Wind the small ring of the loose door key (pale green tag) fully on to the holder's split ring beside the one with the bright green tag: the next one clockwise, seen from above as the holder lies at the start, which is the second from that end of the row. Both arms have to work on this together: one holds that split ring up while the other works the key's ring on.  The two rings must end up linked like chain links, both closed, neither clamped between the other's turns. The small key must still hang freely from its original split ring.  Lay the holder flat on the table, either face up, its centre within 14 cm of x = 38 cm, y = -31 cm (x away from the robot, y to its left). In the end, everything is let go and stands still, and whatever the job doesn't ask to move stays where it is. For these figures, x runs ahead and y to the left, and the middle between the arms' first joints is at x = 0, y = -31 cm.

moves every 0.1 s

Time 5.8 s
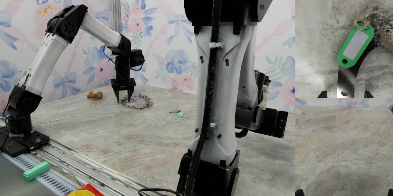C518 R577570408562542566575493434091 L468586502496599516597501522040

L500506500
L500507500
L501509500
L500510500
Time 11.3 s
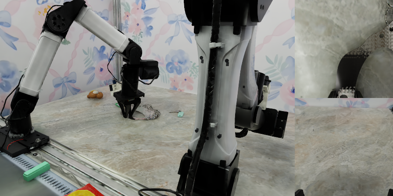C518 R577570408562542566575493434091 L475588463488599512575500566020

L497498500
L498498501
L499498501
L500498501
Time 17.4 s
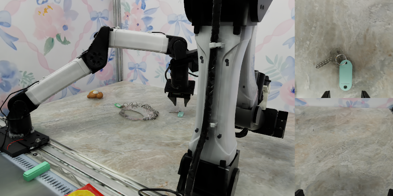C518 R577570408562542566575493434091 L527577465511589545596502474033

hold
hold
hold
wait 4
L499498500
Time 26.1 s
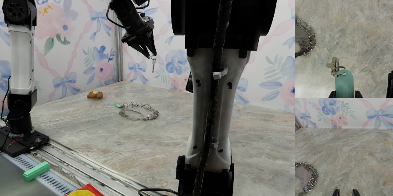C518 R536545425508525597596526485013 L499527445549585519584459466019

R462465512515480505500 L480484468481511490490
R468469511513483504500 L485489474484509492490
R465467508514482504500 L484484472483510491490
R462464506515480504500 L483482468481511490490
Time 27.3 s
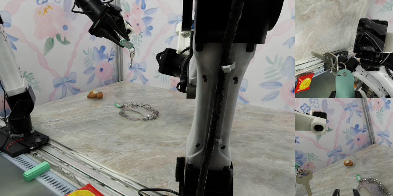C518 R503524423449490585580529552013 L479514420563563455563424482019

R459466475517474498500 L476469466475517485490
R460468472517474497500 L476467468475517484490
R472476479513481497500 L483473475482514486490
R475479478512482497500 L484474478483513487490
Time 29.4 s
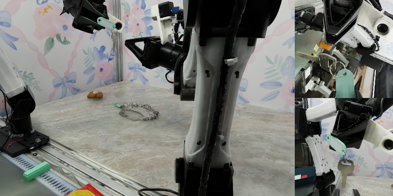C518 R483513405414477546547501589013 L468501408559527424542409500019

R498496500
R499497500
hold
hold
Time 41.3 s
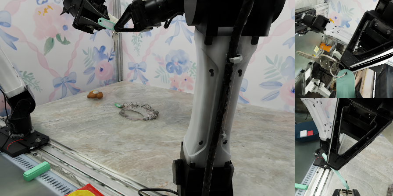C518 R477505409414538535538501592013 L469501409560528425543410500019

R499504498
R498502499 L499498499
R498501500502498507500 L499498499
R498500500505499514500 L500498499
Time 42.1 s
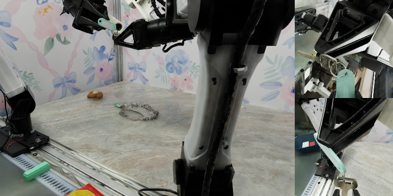C518 R476513410409520537539507592013 L469501409560528425544410501019

R499473497518497526500
R500472496518498526500
R501473494519498527500
R501479493518498528500
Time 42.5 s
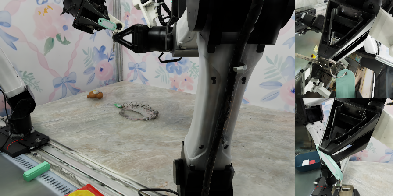C518 R475511411407498538538506592013 L469501409560528425543410501019

R502483492515499523500
R503483489513499518500
R503480487511500513500
R502478487510500508500
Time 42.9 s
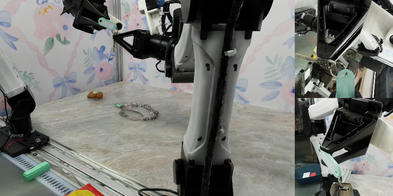C518 R475509411408482536535504593013 L469501409560528425543410501019

R502484490507501505500
R502491494503501504500
R502495497501502503500
R502497498500502503500
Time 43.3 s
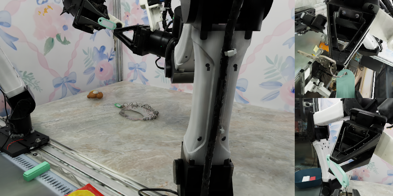C518 R476507410409478534535501594013 L469501409560528425543410501019

R502499498
R501499498
R500498499
R500497499
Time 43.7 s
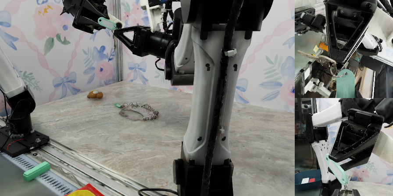C518 R476507409410477536536502593013 L469501409560528425543410501019

R500498499
hold
hold
hold
hold
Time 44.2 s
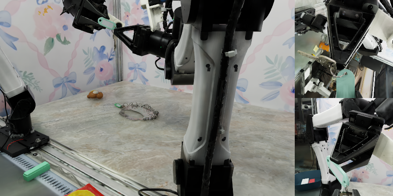C518 R476506409410477536536502593013 L469501409560528425543410501019

R500501500500500500487
R500500500500500500487
hold
hold
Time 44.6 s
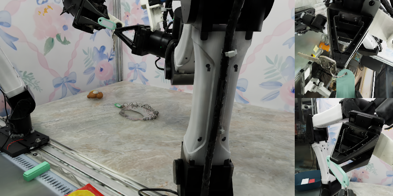C518 R476506409410477536536502593002 L469501409560528425543410501019

hold
R500500500498500494498
R500500500495500488498
R500500500493499483498
R500501501493498481498
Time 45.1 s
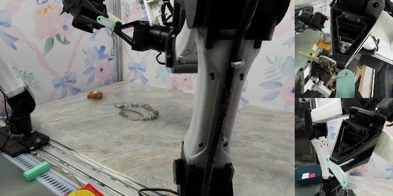C518 R475505408408486537537502593002 L468500408560526424541409501019

R500504502492498480498 L501503502
R501507501491498479498 L502505503
R502508500490499479498 L501505503501499503490
R502508500490500479498 L501505502
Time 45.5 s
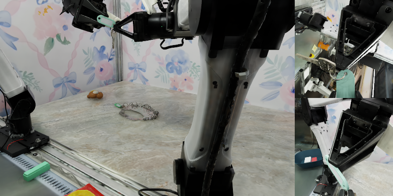C518 R475504409407507536536502593002 L468499408560526424540408501019

R502508499491500479498 L501505501
R502508500492500479498 L501505501
R502508499495499485514 L501504501
R501506499498499490511 L500502500
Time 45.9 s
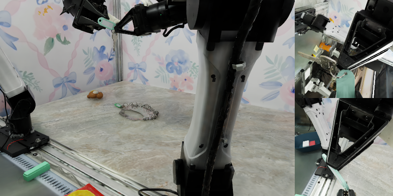C518 R476505409411527536538503592009 L468501409560529425544410501019

R501503499500498495508
R500503499 L499494499501501496490
L500492499501501494490
L500492499501501494490
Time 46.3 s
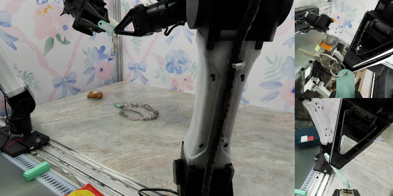C518 R477506409412531536538501592013 L469503409559530425546411501019

R498499500502498507500 L500492499501501495490
R498498499505498513500 L499493499500501496490
R499498498507498518500 L499494498500501497490
R499490497510498521500 L499495498499501497490
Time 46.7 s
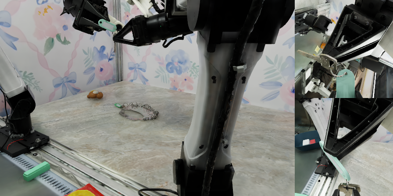C518 R476512409410523536538506592013 L469502409560529426544410500019

R499480498513498522500 L499496499
R499476497515498522500 L499498499
R500474496516498522500
R501474495517498522500
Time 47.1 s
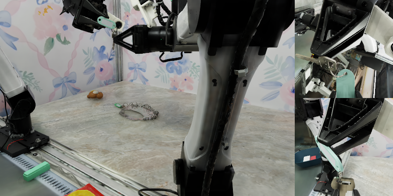C518 R475511410407502538538507592013 L468500409560527425541409500019

R501478495516499522500 L500502501
R501482494515499522500 L501503501
R502483492512499517500 L501503500
R503480491511500512500 L501503500
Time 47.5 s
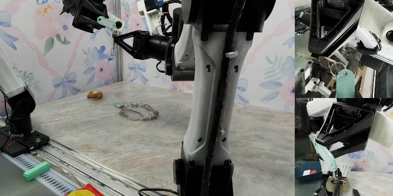C518 R475512412408486536536507593013 L468500408560527425541409500019

R502479489509501508500 L501503501
R502485492506501505500 L500503501
R502493495502502504500 L500503501
R502496497501502503500 L500502500
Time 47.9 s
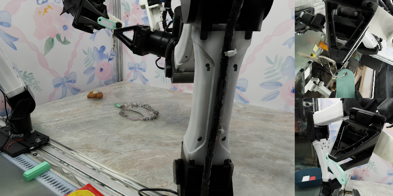C518 R476507410409479535535501594013 L468500409560527425542409501019

R501498498500501503500
R501498499
hold
hold
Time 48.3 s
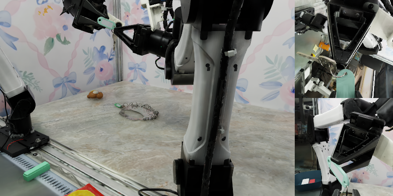C518 R476506409409476535536501593013 L468500409560527425542409501019

R500502501
R500502501
R500502501
R500502501
R500502501
R500502501
R500502501
R500502501
R500502501
R500502501
R500502501
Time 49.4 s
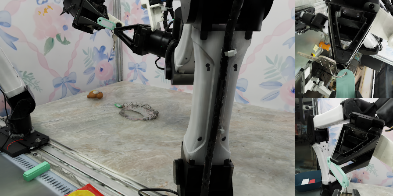C518 R476506409410476535536501593013 L468501408560527424542409501019

hold
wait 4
R500500500497500493500
R500500499495500486500
R500497497497500487500
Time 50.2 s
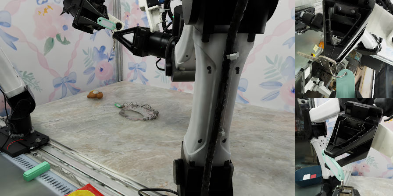C518 R475508410408484537537505593013 L468501408560527424542409501019

R499492495501499491500
R500499498500499495487
R500501500499499497487
R500496498
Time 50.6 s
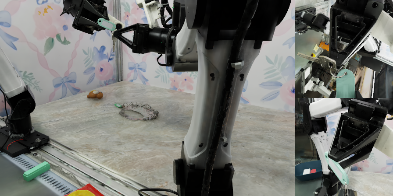C518 R475508409408489537537504593002 L468501409560528425543410501019

R500494498502498499500
R501493497 L500497499
R501493497503499500498 L500497499
R500493498 L500497500
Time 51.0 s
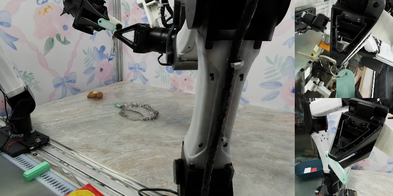C518 R476508409407490536536504593002 L468501409560528425543410501019

R500494498 L500498500
R500494498
R500495498
R500495498
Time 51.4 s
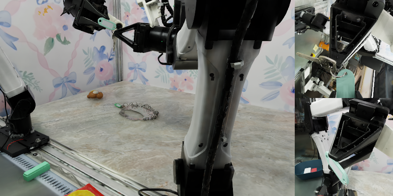C518 R476507409407489536536503593002 L469501409559527424542409501019

R500496498
R500497499
R500497499
R500498499
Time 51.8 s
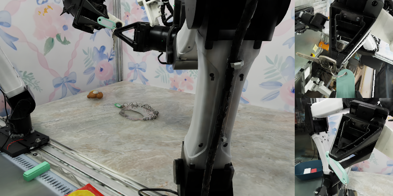C518 R476507409407489536536503593002 L468500408560527424541409501019

L500502501
L500502501
L500502501
hold
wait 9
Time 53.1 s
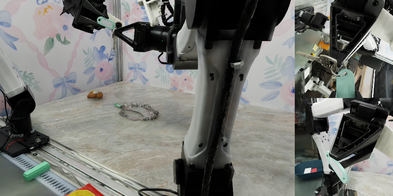C518 R476507409407489535535502594002 L468500408559527424542409501019

hold
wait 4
R500499501500501500514
R500499501500501500511
R500499501500501500508
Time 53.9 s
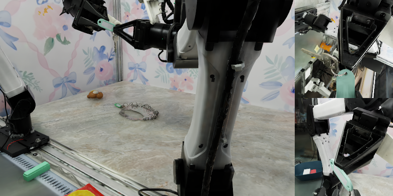C518 R476504408407487535536499593013 L468502409560529425545411501019

R500505503 L500496499
R500511505495500500500 L500495498500501497490
R500512505494500500500 L500494498500501497490
R500512505494500500500 L500495498500501497490
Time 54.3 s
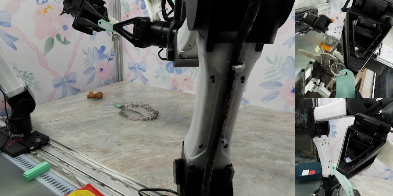C518 R476504408407487536536498593013 L468502409560530426545411501019

R500511505495500500500 L500495499500501497490
R500509503496500500500 L500495499
R500507502 L499496499
R500504500 L499496498
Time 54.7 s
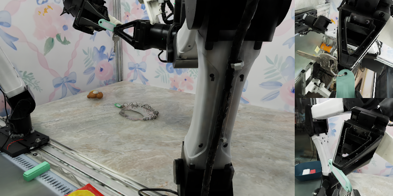C518 R476505409408488536536501593013 L469502409560529426544410500019

R500504500 L499496498
R500503500 L499497498
R500503500 L499498499
L499498499
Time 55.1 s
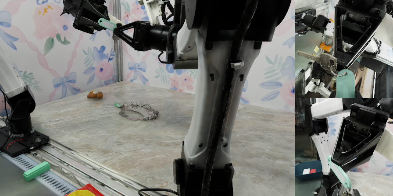C518 R476506409408488536536502593013 L469501409560528425543410500019

L499498499
hold
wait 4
R500499499499500496500
R500498499497500492500
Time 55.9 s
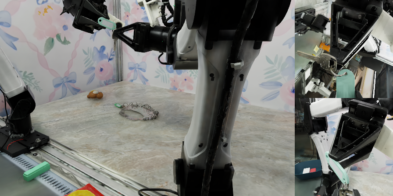C518 R476508409408490537537503593013 L469501409560528425542409500019

R500496498496499488500
R499491496497499486500
R499494493496498485500
R499501493493498485500
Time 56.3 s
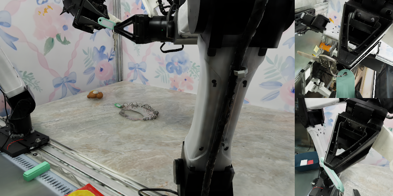C518 R476505411408503538538500592013 L469500409560528425542409500019

R499506492494497489500
R499506491495497494500
R500506492497498497500
R499500494
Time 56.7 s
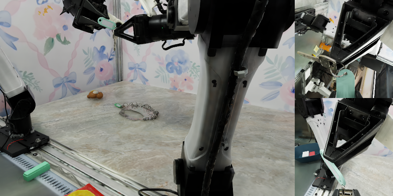C518 R476507410408511537538503593013 L469501409560528425542409500019

R499496495
R499494495
R499492495
R499491496
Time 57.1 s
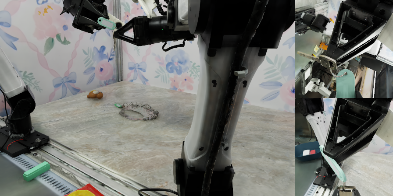C518 R476508410408513537537504593013 L468501409560528425543409500019

R499491496
R500492497
R499496497
R499498498
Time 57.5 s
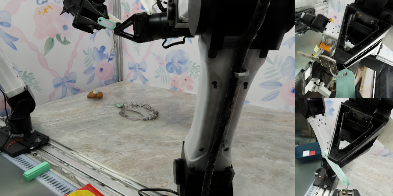C518 R476506409408512537537502593013 L468501409560528425543409500019

hold
hold
hold
hold
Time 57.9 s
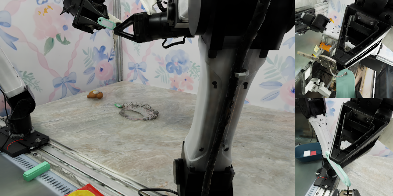C518 R476506409407511536536502593013 L468501409560528425543409500019

hold
R500500501500500502500
R500500502501500504500
R500501502502500505500
R500504502501500506500
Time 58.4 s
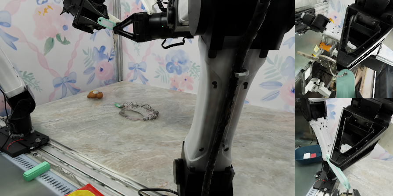C518 R476505409407508536536501593013 L468501409560528425543409500019

R501503502501500505500
R501501502500500503500
R501502502
R501505502
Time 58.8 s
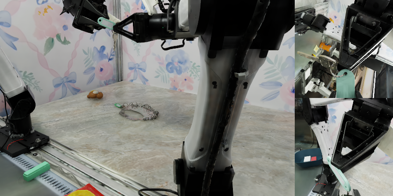C518 R476504409407504535535500594013 L468501409560528425543409500019

R501506502
R501507502
R500507502
R500505502
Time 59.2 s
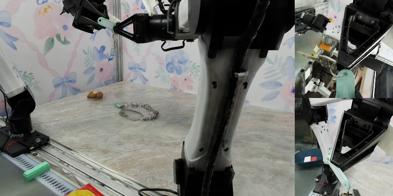C518 R476505409407504535535501593013 L468501409560528425543409500019

R500504502
R500503502
R500503502
R500503502
R500502501
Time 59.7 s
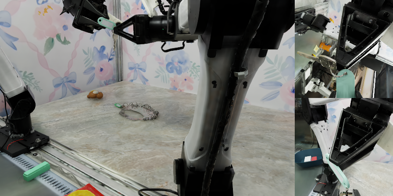C518 R476506409407504535535502593013 L468501409560528425543409500019

hold
hold
hold
hold
R500500500500501500486
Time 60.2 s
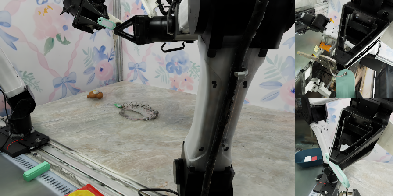C518 R476506409407504535536502593008 L468501409560528425543410500019

R500500500500501500486
hold
hold
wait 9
L500500500499500500514
